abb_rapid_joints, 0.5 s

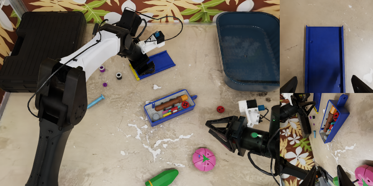R joints 9 49 19 -10 -42 60, 221 -152 120, 43 75 -50, -25 -43 -87, 36. L joints -22 142 121 -44 20 37, 513 39 39, 23 -45 -86, -90 -44 -1, 92. Camera 18 24 703, 47 5 -88, 3 -100 -4
T_ROB_R: MoveAbsJ [9.4,49.4,19.1,-10.0,-41.8,60.1], vmax, fine, tool0;
T_ROB_R: g_MoveTo 35.9;
T_ROB_L: MoveAbsJ [-21.9,142.0,121.3,-44.3,19.6,37.4], vmax, fine, tool0;
T_ROB_L: g_MoveTo 92.0;

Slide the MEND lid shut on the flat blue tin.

T_ROB_R: g_MoveTo 35.4;
T_ROB_L: MoveAbsJ [-22.0,143.7,119.3,-41.2,19.4,37.3], vmax, fine, tool0;
T_ROB_L: g_MoveTo 92.5;
